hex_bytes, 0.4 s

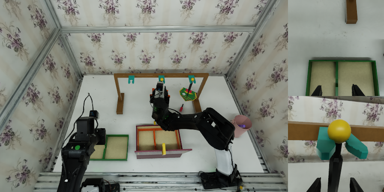R 96 682 583, 17 -2 99, 98 -8 -17, 38. L -221 711 327, -1 78 63, 100 0 1, 38. Camera 891, 0 79 61, 100 0 0

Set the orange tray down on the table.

8078126518027ED7FC9A48008008008008008009B1
